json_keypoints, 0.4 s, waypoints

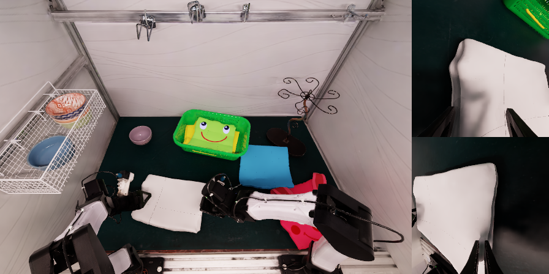R 208 65 51, 30 50 -81, -13 -82 -56, 9. L 244 318 56, 54 -46 -70, -12 -87 47, 64. Camera -58 60 793, 64 -1 -77, -1 -100 0
{"right": {"points": [171.0, 5.0, 148.2, 209.5, 77.1, 59.2, 205.6, 53.3, 43.0]}, "left": {"points": [178.6, 372.6, 140.8, 238.9, 281.1, 76.2, 248.9, 354.9, 36.3]}}

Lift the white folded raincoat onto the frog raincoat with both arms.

{"right": {"points": [171.0, 5.1, 148.3, 208.9, 73.5, 56.7, 206.3, 57.1, 45.6]}, "left": {"points": [179.3, 371.7, 123.0, 240.1, 281.3, 57.0, 249.7, 356.4, 18.0]}}
